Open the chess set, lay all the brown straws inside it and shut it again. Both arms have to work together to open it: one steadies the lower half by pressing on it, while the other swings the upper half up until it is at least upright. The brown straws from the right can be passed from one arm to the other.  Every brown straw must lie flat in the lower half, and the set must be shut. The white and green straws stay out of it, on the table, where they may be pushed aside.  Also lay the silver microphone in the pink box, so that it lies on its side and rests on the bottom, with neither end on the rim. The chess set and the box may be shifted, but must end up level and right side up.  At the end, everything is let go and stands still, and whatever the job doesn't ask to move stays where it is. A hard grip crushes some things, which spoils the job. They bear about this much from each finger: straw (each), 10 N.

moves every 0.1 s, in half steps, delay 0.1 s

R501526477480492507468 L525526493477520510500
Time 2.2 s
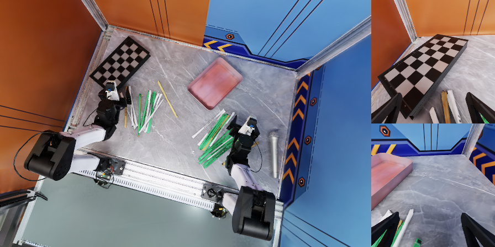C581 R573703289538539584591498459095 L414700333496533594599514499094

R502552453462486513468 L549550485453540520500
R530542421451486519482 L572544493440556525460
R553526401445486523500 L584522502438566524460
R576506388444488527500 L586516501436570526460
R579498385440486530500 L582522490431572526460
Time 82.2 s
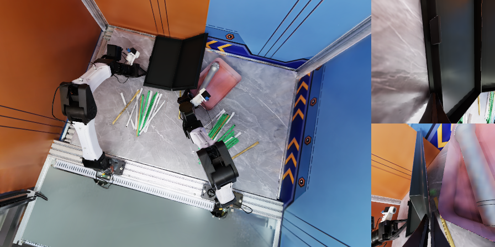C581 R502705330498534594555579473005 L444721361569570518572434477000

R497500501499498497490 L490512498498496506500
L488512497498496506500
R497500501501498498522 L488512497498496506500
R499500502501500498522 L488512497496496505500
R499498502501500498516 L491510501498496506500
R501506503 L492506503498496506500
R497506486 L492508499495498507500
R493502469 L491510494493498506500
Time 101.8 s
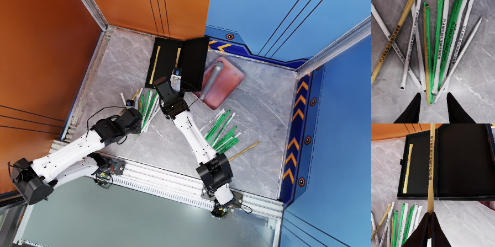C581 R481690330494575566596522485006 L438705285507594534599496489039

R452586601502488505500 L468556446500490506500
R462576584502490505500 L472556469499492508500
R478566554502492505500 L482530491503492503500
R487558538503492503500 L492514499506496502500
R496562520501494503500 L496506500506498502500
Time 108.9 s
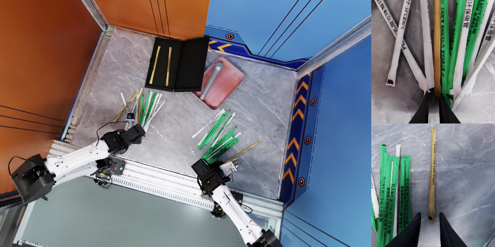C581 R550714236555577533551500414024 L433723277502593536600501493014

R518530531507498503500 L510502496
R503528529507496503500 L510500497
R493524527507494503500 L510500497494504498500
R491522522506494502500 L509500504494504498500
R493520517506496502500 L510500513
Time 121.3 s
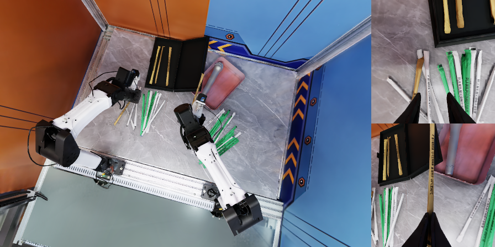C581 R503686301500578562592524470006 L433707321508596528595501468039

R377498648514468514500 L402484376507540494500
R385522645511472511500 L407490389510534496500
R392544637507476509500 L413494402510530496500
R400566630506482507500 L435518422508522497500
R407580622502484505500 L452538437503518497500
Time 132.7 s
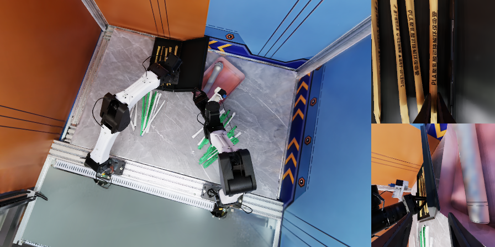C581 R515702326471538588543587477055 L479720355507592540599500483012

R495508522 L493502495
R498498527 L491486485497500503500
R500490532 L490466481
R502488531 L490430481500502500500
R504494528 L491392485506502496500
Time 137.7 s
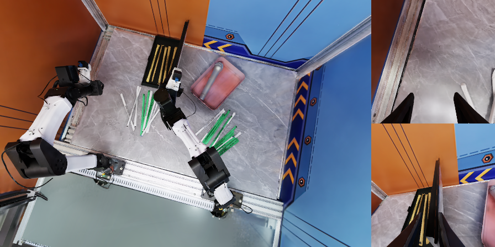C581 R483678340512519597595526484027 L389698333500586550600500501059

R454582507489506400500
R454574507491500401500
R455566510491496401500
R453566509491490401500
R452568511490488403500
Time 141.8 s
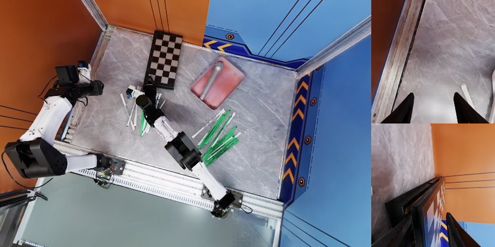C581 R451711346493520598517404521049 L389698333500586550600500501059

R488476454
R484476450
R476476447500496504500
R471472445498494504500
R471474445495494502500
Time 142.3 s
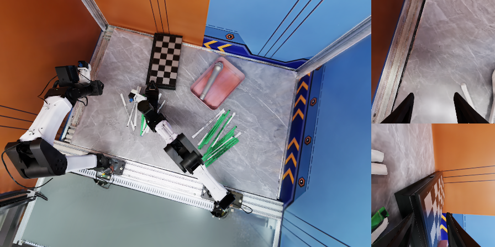C581 R455711340496520598517403520049 L389698333500586550600500501059

R474464442487492499500
R480454438479492498500
R505432420463492496510
R526418405450492495510
R539420404446492495506
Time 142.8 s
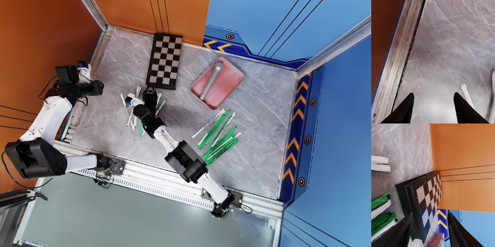C581 R455700330496526596518405526056 L389698333500586550600500501059

R537434409448492496500
R526484426451490493500
R517526438454490490500
R508554454462490487500
R501548466470490490500
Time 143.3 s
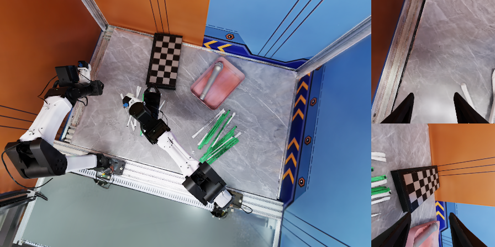C581 R462680320495541591521411541059 L389698333500586550600500501059

R494532472479490494500
R491522475483492495500
R488516476486492497500
R488514478486492497500
R489510480490492498500
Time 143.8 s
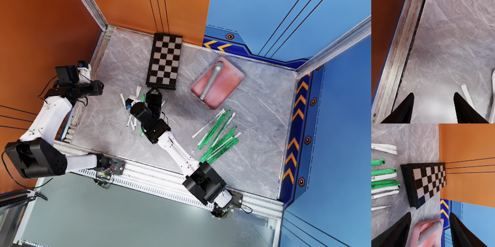C581 R463684318495548588518414548059 L389698333500586550600500501059

R493504486492494499500
R493496491
R494494493
R494494498
R496496500
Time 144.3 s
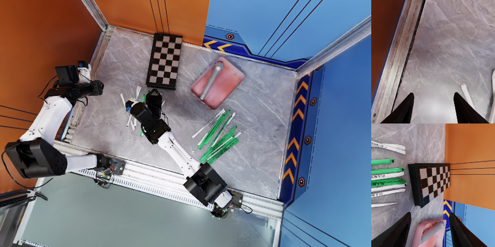C581 R463686316493552585516416552059 L389698333500586550600500501059

R499496502
hold
hold
hold
hold
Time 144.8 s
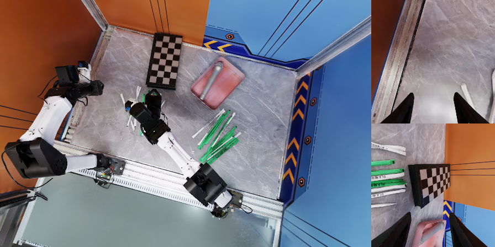C581 R462685316493552585516416552059 L389698333500586550600500501059

hold
hold
hold
hold
hold
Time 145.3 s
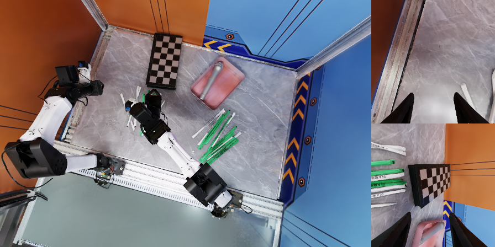C581 R462685316493552585516416552059 L389698333500586550600500501059

hold
hold
hold
hold
hold
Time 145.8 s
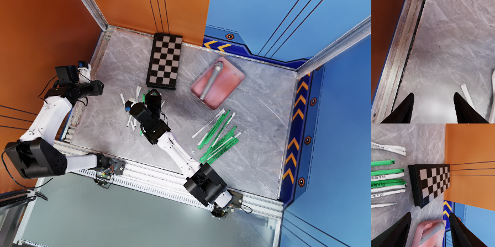C581 R462685316493552585516416552059 L389698333500586550600500501059

done
